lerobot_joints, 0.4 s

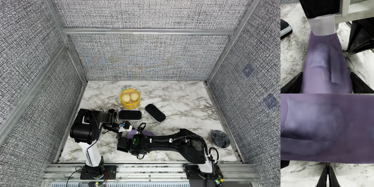R joints 77 120 87 -55 18 84, 136 70 27, 31 -5 -95, -11 -99 2, 4. L joints -8 107 45 -39 64 102, 214 122 37, -21 -88 -44, -97 24 -1, 82. Camera -121 68 877, 64 -1 -77, 0 -100 0
{"right_j1.pos": 77.4, "right_j2.pos": 120.2, "right_j3.pos": 86.8, "right_j4.pos": -55.0, "right_j5.pos": 18.2, "right_j6.pos": 83.6, "right_grip.pos": 4, "left_j1.pos": -8.2, "left_j2.pos": 107.3, "left_j3.pos": 45.5, "left_j4.pos": -38.9, "left_j5.pos": 63.6, "left_j6.pos": 102.5, "left_grip.pos": 89}

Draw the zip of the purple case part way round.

{"right_j1.pos": 77.5, "right_j2.pos": 120.3, "right_j3.pos": 86.3, "right_j4.pos": -53.6, "right_j5.pos": 19.7, "right_j6.pos": 84.2, "right_grip.pos": 0, "left_j1.pos": -8.4, "left_j2.pos": 107.2, "left_j3.pos": 45.5, "left_j4.pos": -38.8, "left_j5.pos": 62.8, "left_j6.pos": 100.7, "left_grip.pos": 66}
